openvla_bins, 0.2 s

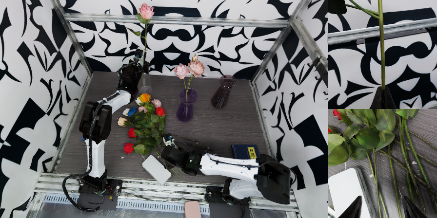R 21 228 862, -34 6 94, 89 -29 35, 55. L -102 -289 922, 29 -89 35, 95 31 -1, 1. Camera 928, 1 -54 -84

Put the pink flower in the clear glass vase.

128 128 128 128 128 128 153 128 133 136 126 127 129 0
